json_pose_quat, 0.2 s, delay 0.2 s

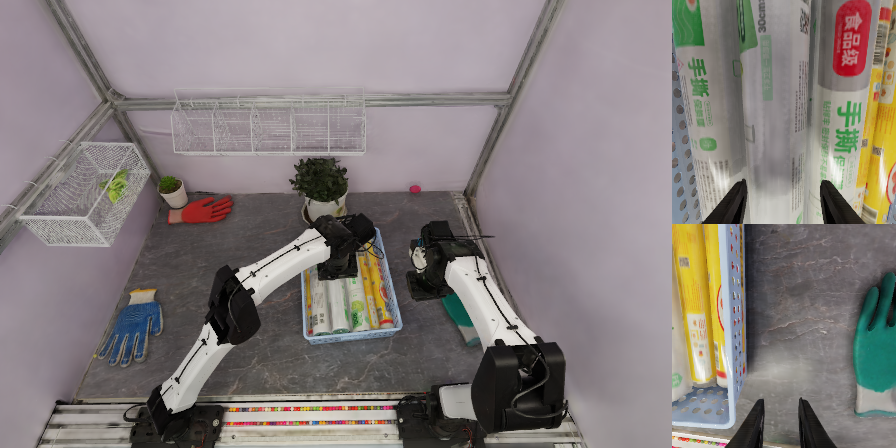R 265 -280 135, 18 6 -98, 15 -99 -4, 26. L 342 -67 107, 23 0 -97, 9 -100 2, 55. Camera -114 -61 879, 63 -1 -77, -1 -100 0
{"right": {"position": [0.265, -0.280, 0.135], "rotation": [0.025, -0.993, -0.071, -0.091], "gripper": 0.026}, "left": {"position": [0.342, -0.067, 0.107], "rotation": [0.005, 0.992, 0.048, 0.114], "gripper": 0.055}}

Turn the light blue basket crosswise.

{"right": {"position": [0.256, -0.227, 0.121], "rotation": [0.031, -0.994, -0.040, -0.095], "gripper": 0.025}, "left": {"position": [0.394, -0.012, 0.131], "rotation": [0.015, 0.992, 0.049, 0.114], "gripper": 0.025}}
